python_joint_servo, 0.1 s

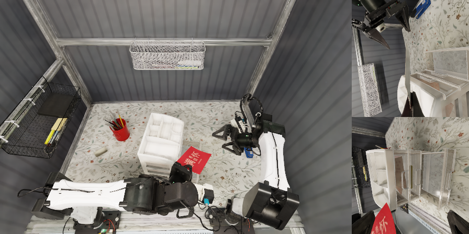R joints -22 76 74 -81 -55 -1, 257 -255 254, 34 75 -57, -12 -57 -81, 96. L joints -92 92 92 -45 -49 50, 114 -104 311, 73 -49 -47, -42 21 -88, 2. Camera -118 -56 886, 63 -1 -77, -2 -100 -1
right.servo_j([-0.378, 1.333, 1.287, -1.420, -0.952, -0.012])
right.gripper.move(0.096)
left.servo_j([-1.609, 1.607, 1.605, -0.783, -0.855, 0.866])
left.gripper.move(0.002)

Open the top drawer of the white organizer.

right.servo_j([-0.339, 1.381, 1.245, -1.402, -0.977, -0.200])
right.gripper.move(0.097)
left.servo_j([-1.672, 1.610, 1.694, -0.994, -0.924, 0.797])
left.gripper.move(0.000)
